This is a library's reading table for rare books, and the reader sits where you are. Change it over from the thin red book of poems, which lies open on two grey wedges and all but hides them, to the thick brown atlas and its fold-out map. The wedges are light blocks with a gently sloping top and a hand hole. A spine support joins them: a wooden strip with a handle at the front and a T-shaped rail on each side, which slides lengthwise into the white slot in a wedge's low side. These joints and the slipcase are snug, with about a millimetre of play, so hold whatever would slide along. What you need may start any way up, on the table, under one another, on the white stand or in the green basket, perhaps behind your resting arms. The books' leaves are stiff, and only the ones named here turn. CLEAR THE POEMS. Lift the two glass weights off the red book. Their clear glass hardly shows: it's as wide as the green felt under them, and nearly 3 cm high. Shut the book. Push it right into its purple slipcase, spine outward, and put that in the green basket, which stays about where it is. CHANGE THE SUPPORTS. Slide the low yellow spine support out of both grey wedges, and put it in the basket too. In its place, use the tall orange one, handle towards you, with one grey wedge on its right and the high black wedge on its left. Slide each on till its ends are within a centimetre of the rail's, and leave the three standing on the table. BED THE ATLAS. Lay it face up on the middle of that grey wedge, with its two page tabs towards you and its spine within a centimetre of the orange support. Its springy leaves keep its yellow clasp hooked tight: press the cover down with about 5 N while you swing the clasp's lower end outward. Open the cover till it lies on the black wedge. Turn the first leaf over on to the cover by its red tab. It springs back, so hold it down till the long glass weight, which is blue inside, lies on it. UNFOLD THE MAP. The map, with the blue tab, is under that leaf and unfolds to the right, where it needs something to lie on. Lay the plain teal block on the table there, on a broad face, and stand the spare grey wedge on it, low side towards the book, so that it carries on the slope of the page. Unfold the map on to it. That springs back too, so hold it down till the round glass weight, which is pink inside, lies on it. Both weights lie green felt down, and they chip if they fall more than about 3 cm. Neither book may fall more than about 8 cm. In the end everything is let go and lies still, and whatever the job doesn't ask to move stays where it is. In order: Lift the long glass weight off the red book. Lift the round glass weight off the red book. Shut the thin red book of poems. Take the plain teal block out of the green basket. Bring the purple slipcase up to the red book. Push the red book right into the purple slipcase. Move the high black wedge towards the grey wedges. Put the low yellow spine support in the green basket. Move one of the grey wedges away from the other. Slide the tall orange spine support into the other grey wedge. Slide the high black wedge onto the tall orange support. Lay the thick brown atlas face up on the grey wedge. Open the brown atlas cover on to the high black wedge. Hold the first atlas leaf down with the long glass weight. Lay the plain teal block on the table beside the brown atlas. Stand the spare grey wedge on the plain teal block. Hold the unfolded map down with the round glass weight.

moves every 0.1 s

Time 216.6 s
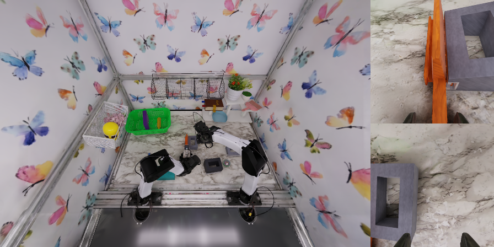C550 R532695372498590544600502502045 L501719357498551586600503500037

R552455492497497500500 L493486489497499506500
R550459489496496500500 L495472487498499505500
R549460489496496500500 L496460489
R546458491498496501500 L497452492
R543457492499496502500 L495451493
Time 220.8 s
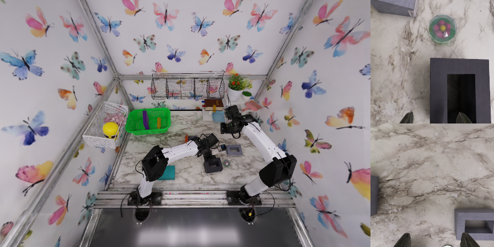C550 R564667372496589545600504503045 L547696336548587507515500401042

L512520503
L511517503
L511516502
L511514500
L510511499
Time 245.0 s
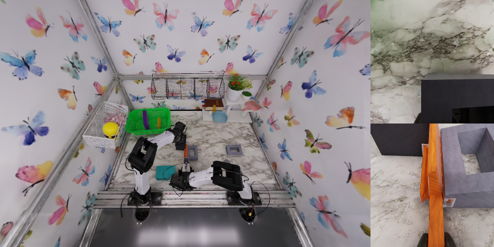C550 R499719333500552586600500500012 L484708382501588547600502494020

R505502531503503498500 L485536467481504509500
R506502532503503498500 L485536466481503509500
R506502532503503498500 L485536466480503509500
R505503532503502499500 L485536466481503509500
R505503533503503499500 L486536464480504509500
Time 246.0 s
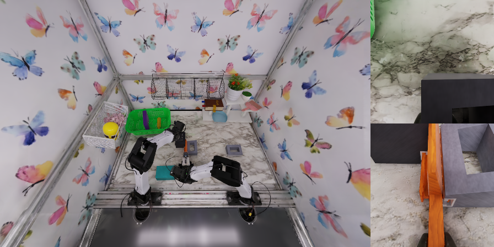C550 R499720343500551586600498502012 L482706386499585552600500500020

R506500529503504502500 L491541452474507510500
R506500529503505502500 L491542451474508510500
R506500530503505502500 L492542450473508509500
R506500531503505502500 L493543449473508509500
R506500530503505502500 L493543448473509509500
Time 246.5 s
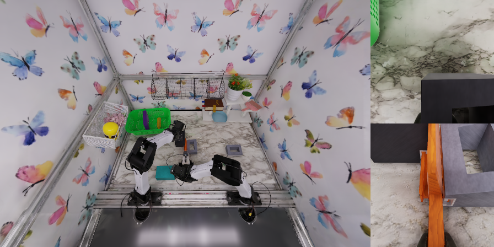C550 R499720344499552586600497503012 L482706387499584554600500502020

R506500529503505502500 L493544447472509509500
R506500527503505502500 L494544446472509510500
R506500527503505502500 L494545446471509510500
R506500526503505502500 L494545446471509510500
R506500526503506502500 L494545445471509510500
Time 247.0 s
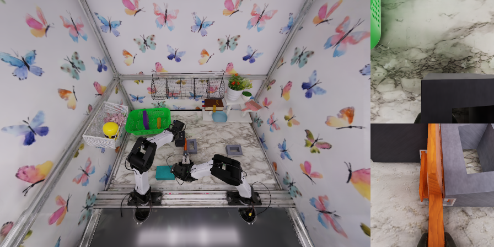C550 R499720345499552586600497503012 L481705387498584554600500503020

R506500525503506502500 L494545445471509509500
R506500525503506502500 L494545445471509509500
R504503519501504502500 L494546445471509509500
R502505512499503502500 L494546445471509509500
R501508506498502502500 L495546445471509509500
R499510502497501502500 L494545445471509509500
R499511500496500502500 L494545445471509509500
R498512497495500502500 L494546445471509510500
R497513494495499501500 L493541453475508509500
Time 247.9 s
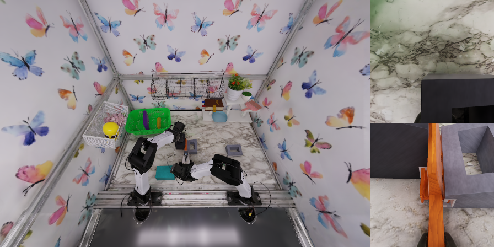C550 R499720345499552585600499502012 L483708383499588548600501499020

R497513492494498500500 L490535462479506508500
R496514490494497500500 L489535463480505508500
R496515489493497500500 L489534463480505508500
R495516487493496499500 L489534463480505508500
R495516486493496499500 L488535463480504508500
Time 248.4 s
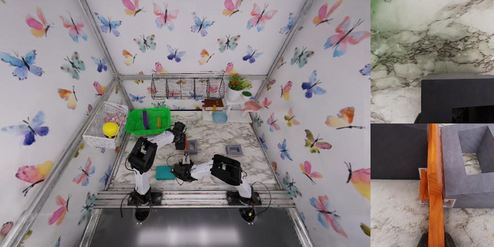C550 R499720345499552585600500501012 L483708383500588548600502498020

R495516487493496499500 L488534463480504508500
R495516487493496499500 L488535463480504508500
R495516487493496498500 L488534464480504508500
R495516487493496498500 L488534464480504508500
R495516487493495498500 L488534464480504508500
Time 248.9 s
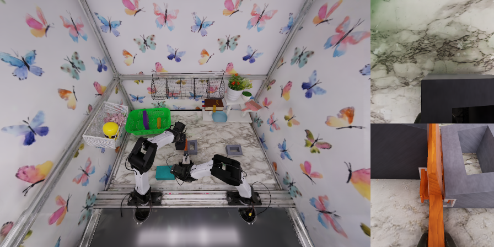C550 R499720344499552585600500501012 L483708382500588548600502497020

R495516489493495499500 L488534464480504508500
R495515490494496499500 L488534464480504508500
R496515490494496499500 L488534464480504508500
R496514491494496499500 L488534464480504508500
R496514491494496498500 L488534464480504508500
R499508500498499499500 L488535464480504508500
R502503507502502499500 L488535465480504508500
R504499513504504499500 L488535465480505508500
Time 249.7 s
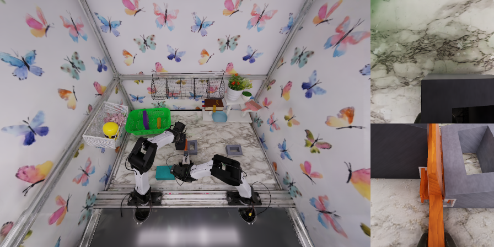C550 R499720344500552585600500500012 L483708382500588548600502497020

R504498514505504499500 L488535465480505508500
R505499518504504500500 L488535465480504508500
R504499522504504500500 L488535464480504508500
R503499522504503500500 L488535464480504508500
R503499524504503500500 L488534465480504508500
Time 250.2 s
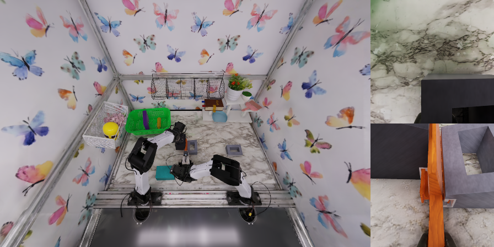C550 R499720344500552586600499500012 L483708382500588548600502497020

R503499527503503501500 L488534465480504508500
R503499529503503501500 L488534465480503508500
R503499529503503501500 L488534465480503508500
R504499526503503501500 L488534464480503508500
R503499524502503501500 L488534464480503508500
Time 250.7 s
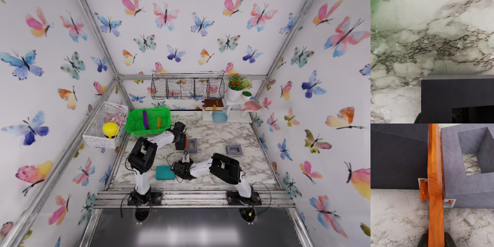C550 R499720348501551586600499500012 L483708382500588548600502497020

R503499522502503501500 L488534464480503508500
R503499520502503501500 L488534465480503508500
R503499518502502501500 L488534464480503508500
R504499518502502501500 L488534464480503508500
R504500518502502501500 L488534464480503508500
R504500518502502501500 L488534465480503508500
R503499518502502501500 L488534464480503508500
R503499517502502501500 L488534464480503508500
R503499520502503501500 L488534464480503508500
R503499522502503501500 L488534464480503508500
R503498525502502501500 L488534465480503508500
R503497527502502501500 L488534464480503508500
R503497529502502501500 L488534464480503508500
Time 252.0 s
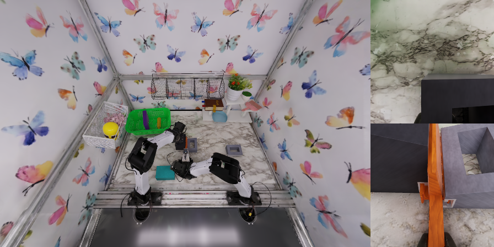C550 R499720349501551586600498500012 L483708382500588548600502497020

R503496530502503501500 L488534464480503508500
R503496528502503501500 L488534464480503508500
R503496522503502501500 L488534465480503508500
R503496519503502501500 L488534464480503508500
R503496519503502501500 L488533465481503508500
R503496519503502501500 L488534464480503508500
R503496519503502501500 L488534464480503508500
R503496519503502501500 L488534465480503508500
R503496519503502501500 L488534465480503508500
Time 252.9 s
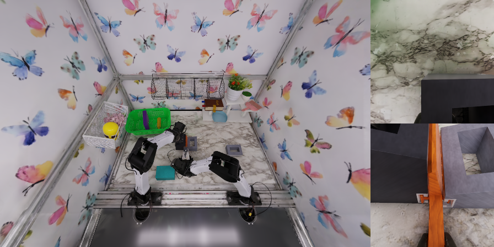C550 R499720353501551586600498499012 L483708382500588548600502497020

R503496519503502501500 L488534464480503508500
R503496519503502501500 L488534465480503508500
R502497515 L491527472484502506500
R502498512502501501500 L493521478488502505500
R502498510 L494519481489501504500
R501498508501501500500 L495515484491501503500
R501499507 L496512487493501503500
R501499506 L497510490494501502500
R502499506 L497508492495501502500
R502500505500501500500 L498506494496500501500
R502500505 L498506494497500501500
R502500504 L499504496
R501500503 L500502498499500500500
R501500503 L500501499
R501500503500500500526 L500501499499500500526
R501500503500500500526 L500501499499500500526
R501500503500500500517 L499499502500499500516
R502500503 L497495509503497500500
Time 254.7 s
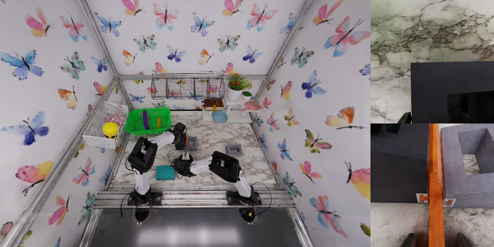C550 R499720353502551586600498499036 L484710379501590543600502494045

R502500504 L497494510504497500500
R502500503 L498494509504497500500
R502500503 L499494509504498500500
R502500503 L499494508504498500500
R502500503 L500495508503498500500
R501500502 L500496506
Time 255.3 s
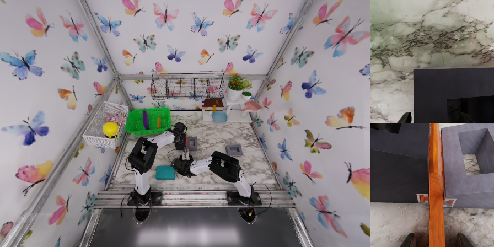C550 R499720353502551586600498500037 L484709380501589545600502495045

L500498504
hold
L499503499
L499503499
L499502499
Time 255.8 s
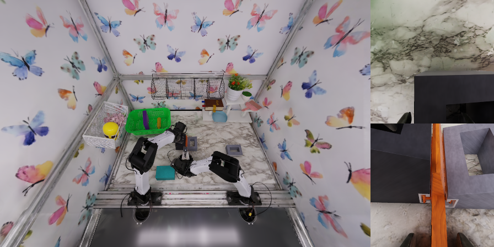C550 R498720353501551586600498500037 L484708382500589546600502496045

R502500500
hold
R502500500
R502500500
R507494494499501496500
R512487488498501493500
R515473485499501497500
R518460485501502501500
R515443491505503513500
R511429499509503524500
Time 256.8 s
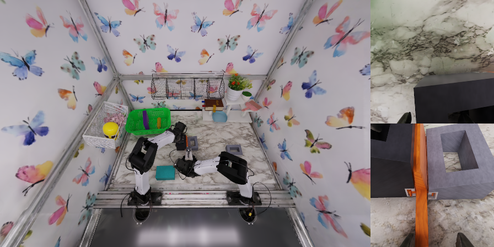C550 R506713348502555583600496501037 L484708382500589546600502496045

R518428516513505535508 L498502497499500501500
R523431531516507543508 L497503494498500501500
R533437545516509546509 L495492487497500502500
R535437550517508546506 L494481480496500503500
R535435550518507546508 L496470476498500502500
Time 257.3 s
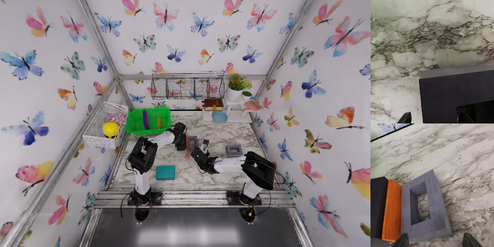C550 R522699357492546588594532492049 L483709379498590543600504496045

R534433550519506546505 L498457476
R533432554520506546507 L507451485508506499500
R533432557521507546505 L515453491514512499500
R533436561521507546507 L521461492518522501491
R534441562521507545505 L523468489521529504491
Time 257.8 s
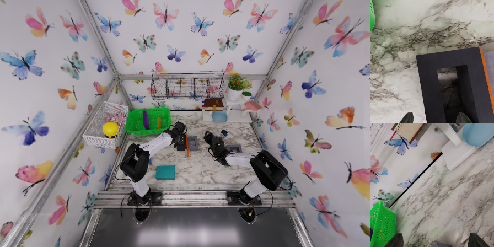C550 R545685381489525596564576488060 L485696373504586551599504485039

R532451566519508543507 L524470488522534506489
R530453570519508542505 L527468488523536507494
R528455569519508540506 L528465489524537507490
R529458566518508539500 L530466487524538506493
R525462556516508534500 L530467485523539506490
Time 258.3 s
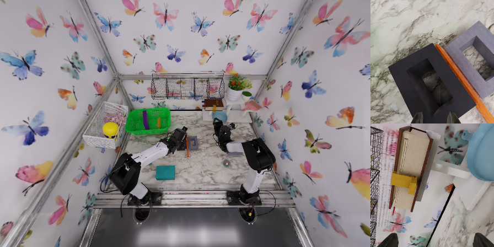C550 R560681405495513599530595489069 L491691367518576563586519452025

R521465547514507530500 L531468484523540506493
R515471534512506523500 L532468483523541506490
R512477525510505517500 L532468481523541506494
R508479515509504512500 L531469480523541506492
R505476510508503508500 L530469479522541505495
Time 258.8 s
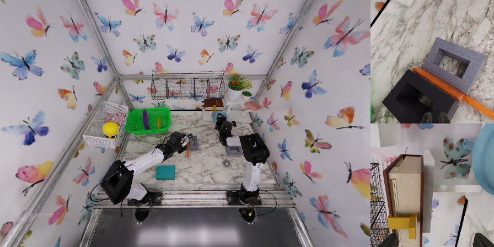C550 R567682417500508600507599492069 L498686361540565565555539426009

R502473507509503506500 L528471480521537505500
R501471506509503505500 L525472481519534504500
R501472506509503505500 L519476485516526503494
R501472506509503504500 L514479487513520502494
R501475505508502504500 L510483490509513500500
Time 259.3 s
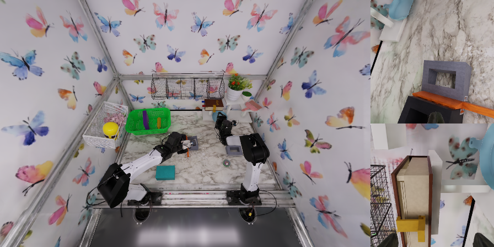C550 R567678419500505600503600495069 L504682356556559558524556421000

R502482502506502502500 L508485492507509498500
R503491500503502501500 L508486493505507497500
R502495500 L507486494504506497500
R501497500 L507484495504505496500
R501497500 L506486496503504496500
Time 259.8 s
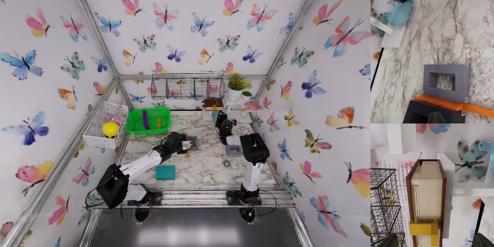C550 R568675419502501600501600499069 L505680355558558557520558421000

R500498500 L505490497502503497500
R500497500 L504496498
R499498500 L502499499
R500498499
hold
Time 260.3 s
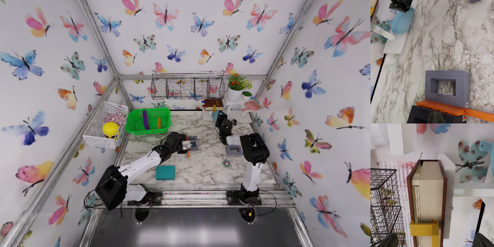C550 R568675419502501600501600499069 L506678354562555556519559422000

hold
R499495504501498500500
R498491509501496500500
R498491516501497500500
R499497521
R499508522497498499500
R498521521494498498500
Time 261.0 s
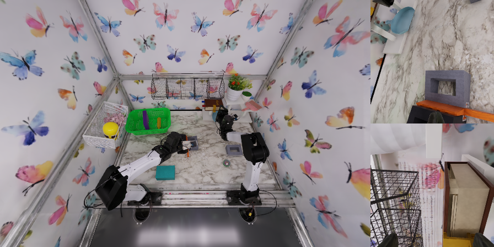C550 R568665424502493600500600507069 L506678354562555556519559422000

R498530520492498498500
R498530520492498498500
R498526514493498498500
R498524513494498498500
R498523512494498498500
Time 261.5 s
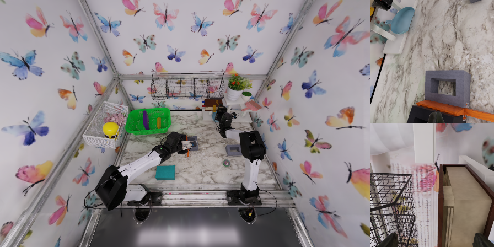C550 R568667431502495600500600505069 L506678354562555556519559422000

R498524514494498498500
R499524511494499498500
R499525510494499498500
R499525510494499498500
R499525510494499498500
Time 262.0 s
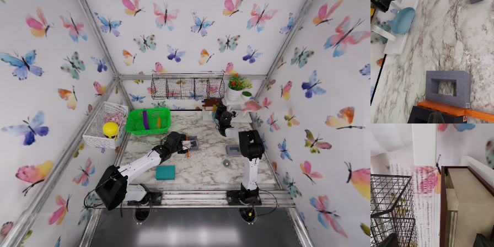C550 R568666434502494600500600506069 L506678354562555556519559422000

R499526510494499498500
R499526510495499499500
R499526508495499499500
R499526506495498499500
R500525504495498498500
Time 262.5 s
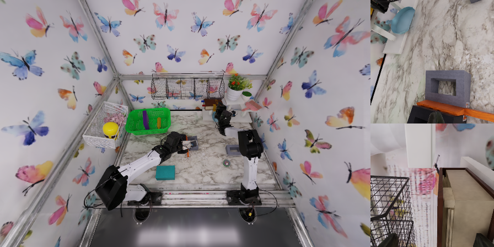C550 R568667435502495600500600505069 L506678354561555556519559422000

R500523504495499499500
R500523504495499499500
R500523504495499499500
R500522503495499499500
R499516502496499499489
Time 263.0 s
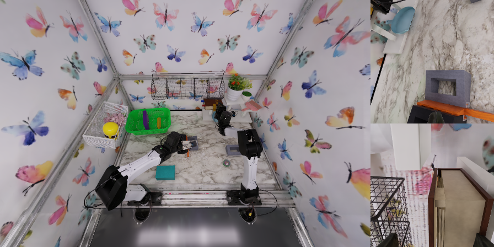C550 R568669436501495600500600505067 L506678354561555557519559422000

R499516501496499499489
R499514501496499499494
R499510500497500499500
R499510500497500499500
R500510500497500499500
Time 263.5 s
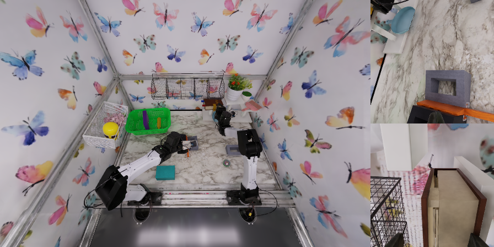C550 R568670436500496600500600504058 L506678354561555557519559422000

R500510500497500499460
R500510500497500499460
R500502499499500499460
R500505499497500499479
R500511498495500499492
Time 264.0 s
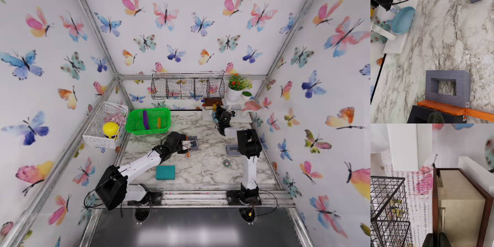C550 R568669437500493600500600507004 L506678354561555557519559422000

R500513498494500499500
R500513498495500499500
R500513498495500499500
R500513498495500499496
R500513498495500499496
R500513498495500499496
R500513498495500499496
R500513498495500499496
R500513498495500499496
R500513498495500499496
R500513498495500499496
R500507498497500499496
R500501499500500500496
R500500497
R500500494
R500500491
R500500488
R500500485
R500500484
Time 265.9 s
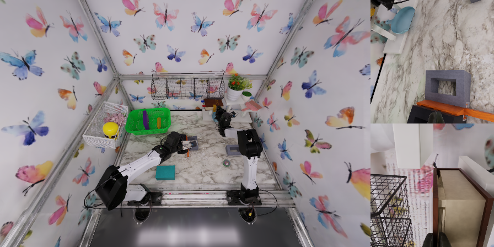C550 R568669435500492600500600508004 L506678354561555557519559422000

R501500488
R501499492
R500499495499500501514
R500499495499500501512
R500499495499500501510
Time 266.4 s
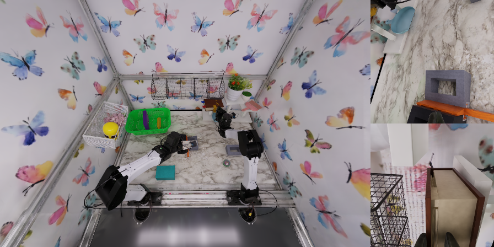C550 R568671433500494600501600506016 L506678354561555557519559422000

R500494496
R500493496
R500492498
R500492499
R500493499
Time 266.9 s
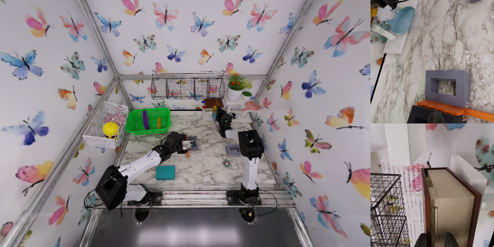C550 R568671432499496600501600504016 L506678354561555557519559422000

R500492494502500501511
R500492490502500500511
R500491491503500500506
R501489493503498500530
R501488494504497500530
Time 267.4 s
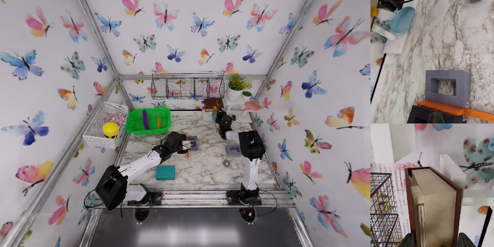C550 R569675430499501600501600499039 L506678354561555557519559422000

R501485494504496501516
R500476496507495501536
R501469497509494502536
R503469498509494502520
R502469499509495502500
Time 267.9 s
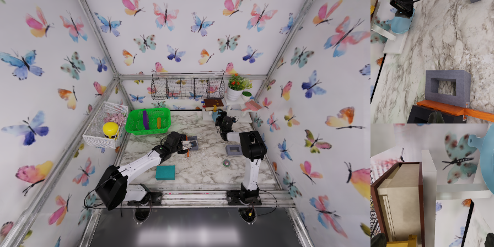C550 R569682427494509599502600491091 L506678354561555557519559422000

R500467500510496502500
R498465501511497502500
R499464501512498501500
R500463502512499501500
R500463502512499501500
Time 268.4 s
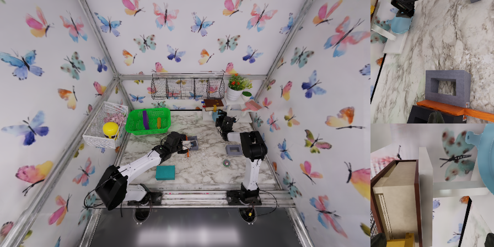C550 R569682427492511599502599489091 L506678354561555557519559422000

R500464502512499501500
R501470502511499501500
R501478502508500501500
R501486502506500500500
R500491502503500500500
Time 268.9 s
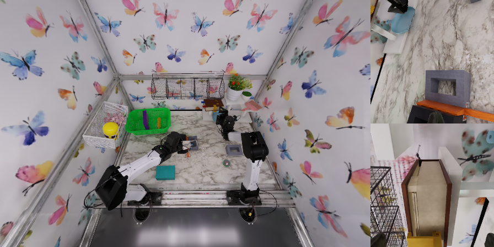C550 R569675427491501600500600499091 L506678354561555557519559422000

R500494502
R500497501
R500501501
R500502500
R500502500
R500502500
R500502500
R500502500
R500502500
R500502500
R500502500
R500502500
R500502500
hold
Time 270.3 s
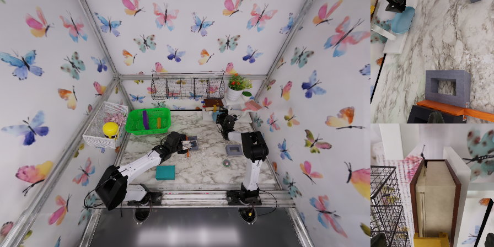C550 R569673427491500600501600500091 L506678354561555557519559422000

hold
hold
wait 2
R501500507
R501500513
R501500517501499500500
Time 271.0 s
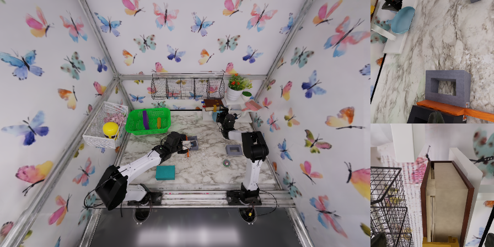C550 R569669429491497600500600503091 L506678354561555557519559422000

R501510518
R500524513496499499500
R498531512494499499500
R497529511494499499500
R497524512495499499500
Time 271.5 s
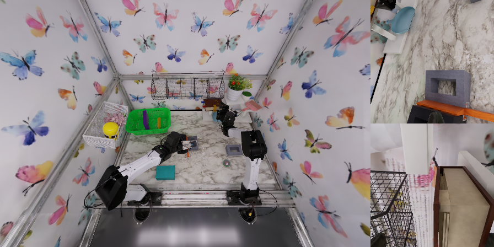C550 R570668433491496599500600504091 L506678354561555557519559422000

R497522511496499499500
R497523511496499499500
R497524510496499499500
R497525510495499499500
R497525508495499499481
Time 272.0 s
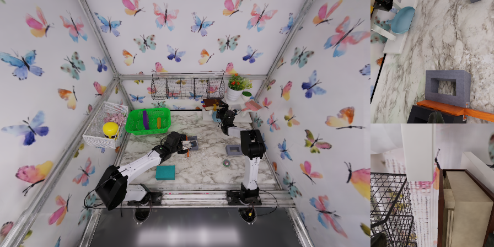C550 R569667436491495599500600505087 L506678354561555557519559422000

R498525506495499499481
R498525504495500499488
R498525504495500499500
R498524504496500499500
R498524504496500500500
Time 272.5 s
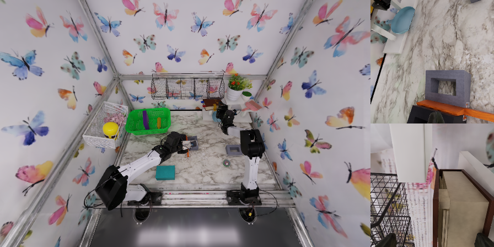C550 R569668437490496599501600504072 L506678354561555557519559422000

R499521503496500500486
R499518501496500500486
R499515500496500500492
R499512500497500500500
R499511500
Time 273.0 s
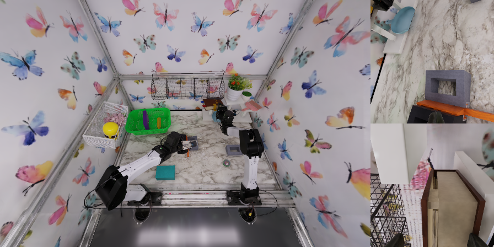C550 R569670438490497599501600504058 L506678354561555557519559422000

R500511500497500500500
R500511500497500500460
R500511500497500500460
R500504499499500500460
R500508499496500500480
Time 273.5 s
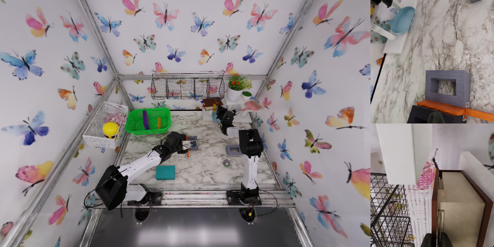C550 R569669438490493599500600507005 L506678354561555557519559422000

R500514499494500499493
R500515499493500499500
R500515499493500499500
R500515499493500499500
R500515498493499499496
R500515499493499499496
R500515499493500499496
R499515498493500499496
R499515498493500499496
R500515499493500499496
R500515499493500499496
R500515499493500499496
R500509499496500499496
R500504499499500500496
R499503497499502500496
R499501495500505500496
R499502491500509500496
R498503487499513500496
